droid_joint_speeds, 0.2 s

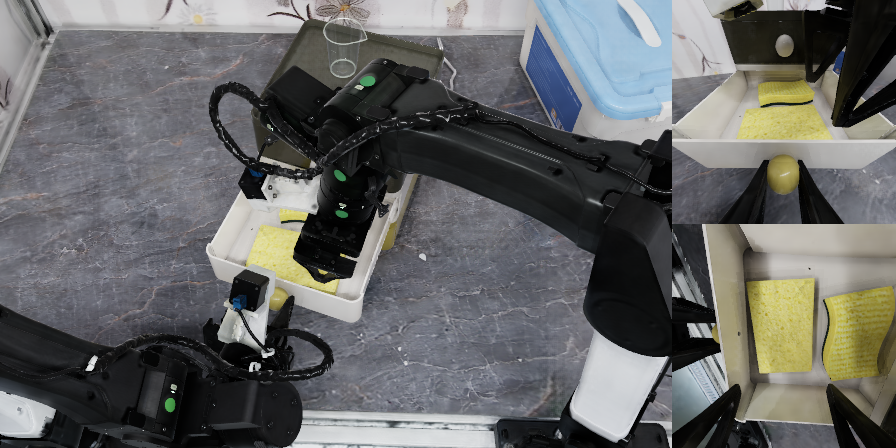R joints 53 103 91 -70 -5 -20, 201 -2 157, -1 16 -99, 96 -26 -5, 86. L joints -92 78 21 4 -67 -50, 145 66 108, 91 -29 -31, -31 -95 -1, 29. Camera -146 -26 773, 52 3 -85, 4 -100 -1

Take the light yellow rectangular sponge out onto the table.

[-0.01, 0.01, 0.01, -0.02, -0.01, -0.02, 0.09, -0.02, 0.01, 0.01, -0.02, -0.01, -0.03, 0.74]
